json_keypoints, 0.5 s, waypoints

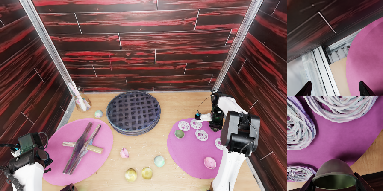R 385 -441 53, -6 -23 -97, 93 -36 3, 58. L 98 481 160, 0 65 -76, 87 -37 -31, 70. Camera -75 -27 796, 70 3 -71, 2 -100 -3
{"right": {"points": [391.7, -413.3, 169.8, 348.6, -427.1, 52.1, 420.9, -455.5, 54.6]}, "left": {"points": [98.0, 403.0, 251.4, 137.4, 464.2, 146.0, 59.2, 497.5, 174.2]}}

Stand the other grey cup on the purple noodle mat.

{"right": {"points": [391.5, -414.6, 161.1, 332.4, -427.8, 45.5, 427.9, -463.8, 45.9]}, "left": {"points": [98.1, 403.0, 251.5, 137.7, 464.1, 146.0, 59.1, 497.6, 174.3]}}
